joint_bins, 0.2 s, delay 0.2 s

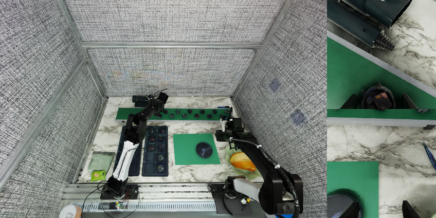R joints 0 67 43 -33 0 1, 297 -304 114, 55 0 -84, 0 -100 0, 52. L joints -24 144 124 -47 -28 -47, 552 139 46, 50 29 -82, 48 -88 -1, 51. Camera -131 69 885, 64 -1 -77, -1 -100 1

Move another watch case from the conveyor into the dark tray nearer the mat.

128 128 128 128 128 128 143 128 130 133 123 129 128 70
